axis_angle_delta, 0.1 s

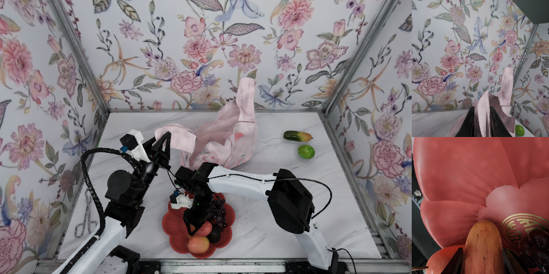R 129 95 54, -43 20 -88, 73 -49 -47, 45. L 296 177 350, 85 -41 31, -51 -80 32, 17. Camera -135 59 868, 64 0 -77, 0 -100 0

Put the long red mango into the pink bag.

right position: -0.7 -0.3 -0.4; rotation: -0.50 0.71 0.49 1.0; gripper: 3.2
left position: 0.0 0.0 0.0; rotation: 0.40 0.92 0.01 0.1; gripper: 0.0
